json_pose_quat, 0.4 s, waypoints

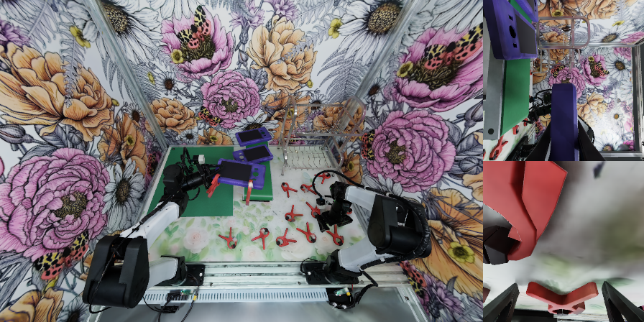R 181 -373 15, -25 -5 -97, 26 -97 -2, 93. L 334 135 276, 47 -88 0, -1 0 100, 22. Camera -65 58 796, 65 -1 -76, -1 -100 0
{"right": {"position": [0.181, -0.373, 0.015], "rotation": [0.008, 0.983, 0.129, -0.127], "gripper": 0.093}, "left": {"position": [0.334, 0.135, 0.276], "rotation": [0.686, 0.686, 0.170, 0.176], "gripper": 0.022}}

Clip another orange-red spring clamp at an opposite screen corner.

{"right": {"position": [0.183, -0.374, 0.013], "rotation": [0.016, 0.984, 0.127, -0.127], "gripper": 0.050}, "left": {"position": [0.334, 0.135, 0.277], "gripper": 0.000}}
